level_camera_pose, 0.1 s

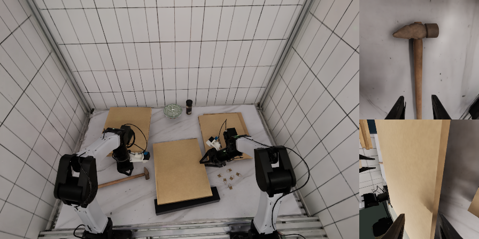R 123 849 437, -80 60 -8, 59 80 9, 47. L -247 843 395, 4 99 -14, 28 -15 -95, 34. Camera 919, 0 76 65, 100 0 0
R531712359420560492559580509047 L438711349504599486528485405034

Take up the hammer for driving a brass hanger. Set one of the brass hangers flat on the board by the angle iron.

R537711360430571499571570503042
